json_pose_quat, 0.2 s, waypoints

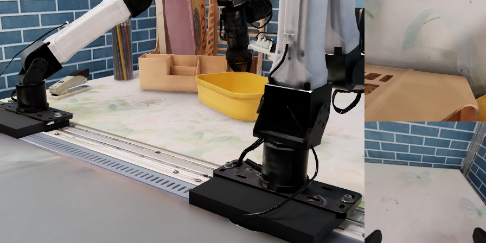R 367 -331 123, 98 -11 -19, -8 -99 15, 94. L 514 77 45, 27 -5 -96, -86 -46 -22, 8. Camera -539 -562 296, 74 60 -30, 63 -78 0
{"right": {"position": [0.367, -0.331, 0.123], "rotation": [0.083, 0.770, 0.017, 0.633], "gripper": 0.094}, "left": {"position": [0.514, 0.077, 0.045], "rotation": [0.053, -0.844, 0.518, -0.130], "gripper": 0.008}}

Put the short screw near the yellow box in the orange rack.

{"right": {"rotation": [0.083, 0.769, 0.017, 0.633]}, "left": {"position": [0.515, 0.077, 0.047], "rotation": [0.053, -0.844, 0.517, -0.132], "gripper": 0.000}}
